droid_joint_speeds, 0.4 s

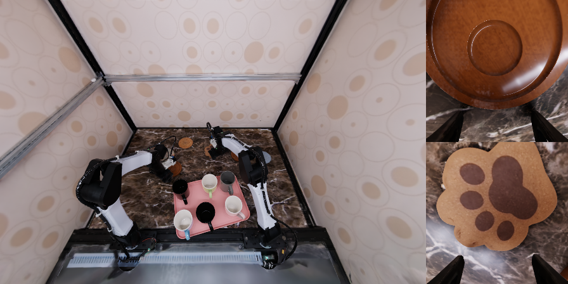R joints 23 135 111 -53 -1 -6, 466 -99 27, 20 10 -98, 49 -87 1, 81. L joints -12 107 65 -47 1 22, 314 231 16, 1 -3 -100, -56 -83 2, 78. Camera -61 -58 798, 64 -1 -77, -1 -100 0

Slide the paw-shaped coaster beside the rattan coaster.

[0.00, 0.02, -0.04, 0.06, 0.00, 0.00, 0.15, 0.00, 0.04, -0.02, 0.05, 0.00, 0.00, 0.18]
